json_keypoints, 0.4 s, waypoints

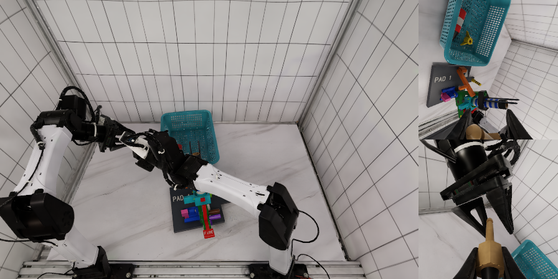R 323 177 328, 59 76 -25, 79 -48 39, 26. L 370 216 313, 32 -75 -58, 40 -44 80, 38. Camera -123 -60 886, 65 0 -76, 0 -100 0
{"right": {"points": [251.7, 85.7, 358.6, 305.0, 188.3, 319.3, 340.9, 166.3, 336.9]}, "left": {"points": [331.4, 306.5, 382.3, 381.8, 203.6, 336.4, 358.4, 229.2, 289.9]}}

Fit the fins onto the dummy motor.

{"right": {"points": [236.8, 42.0, 406.8, 291.6, 145.9, 376.8, 319.1, 128.9, 387.7]}, "left": {"points": [372.7, 277.4, 363.2, 416.8, 177.1, 304.8, 407.6, 220.1, 258.8]}}
